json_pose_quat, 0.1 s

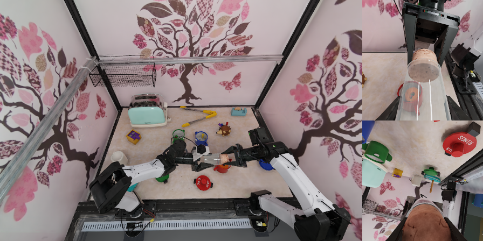R 174 -145 213, 12 80 -59, -97 -3 -23, 47. L 175 -72 202, 0 -98 -20, -100 0 -2, 53. Camera -139 68 879, 65 0 -76, -2 -100 -1
{"right": {"position": [0.174, -0.145, 0.213], "rotation": [0.382, -0.674, 0.585, 0.243], "gripper": 0.047}, "left": {"position": [0.175, -0.072, 0.202], "rotation": [0.441, 0.544, -0.552, 0.452], "gripper": 0.053}}

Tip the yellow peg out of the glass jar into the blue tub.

{"right": {"position": [0.161, -0.132, 0.223], "rotation": [0.401, -0.664, 0.580, 0.249], "gripper": 0.001}, "left": {"position": [0.165, -0.080, 0.213], "rotation": [0.449, 0.514, -0.565, 0.463], "gripper": 0.012}}
